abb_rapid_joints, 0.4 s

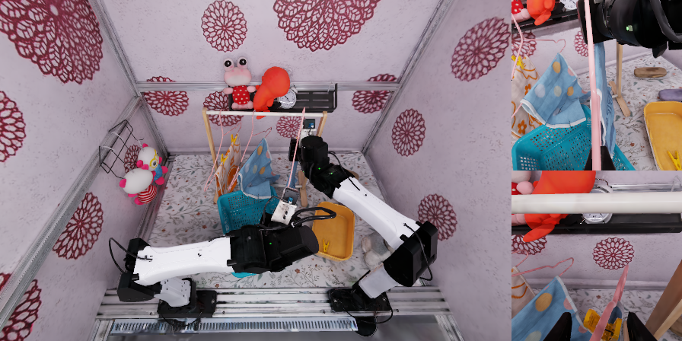R joints 33 92 87 -11 29 11, 450 -100 377, 97 6 -23, 5 -100 -4, 46. L joints -83 84 87 -49 -60 -34, 184 -18 360, 91 -24 -34, -30 -95 -13, 3. Camera -129 63 896, 64 0 -76, -1 -100 0
T_ROB_R: MoveAbsJ [32.9,91.8,86.6,-10.9,29.1,11.0], vmax, fine, tool0;
T_ROB_R: g_MoveTo 45.8;
T_ROB_L: MoveAbsJ [-82.9,83.7,87.5,-49.1,-60.4,-34.1], vmax, fine, tool0;
T_ROB_L: g_MoveTo 3.3;

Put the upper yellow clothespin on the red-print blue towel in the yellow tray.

T_ROB_R: MoveAbsJ [32.5,92.4,87.8,-10.6,28.9,10.0], vmax, fine, tool0;
T_ROB_R: g_MoveTo 46.6;
T_ROB_L: g_MoveTo 0.0;
